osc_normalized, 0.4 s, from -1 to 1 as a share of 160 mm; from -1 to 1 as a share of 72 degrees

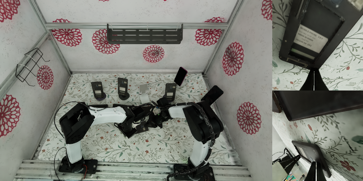R 254 -58 21, -10 71 -70, -16 -71 -69, 1. L 189 58 21, -2 5 -100, -70 -71 -2, 1. Camera -148 -35 867, 63 5 -78, 6 -100 -2

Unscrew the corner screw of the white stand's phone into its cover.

[-0.003, 0.000, -0.001, 0.001, -0.002, -0.001, 0.97, -0.006, -0.010, 0.011, 0.006, -0.002, 0.534, 1.00]
